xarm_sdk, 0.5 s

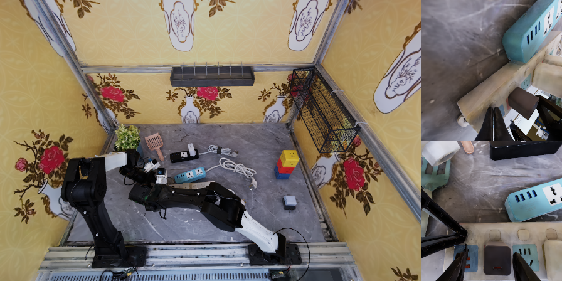R 257 151 67, 64 3 -77, 4 -100 -1, 52. L 287 199 45, -14 -65 -75, -15 -73 66, 0. Camera -134 -62 882, 65 0 -76, -1 -100 -1
right.set_servo_cartesian([257.1, 151.5, 67.3, -179.2, -40.0, 1.7])
right.set_gripper_position(480)
left.set_servo_cartesian([286.7, 198.6, 44.7, 138.4, 0.2, -12.1])
left.set_gripper_position(0)

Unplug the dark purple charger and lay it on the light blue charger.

right.set_servo_cartesian([257.5, 146.1, 57.5, -180.7, -39.0, 3.1])
right.set_gripper_position(473)
left.set_servo_cartesian([285.8, 198.2, 29.0, 138.6, 0.9, -12.8])
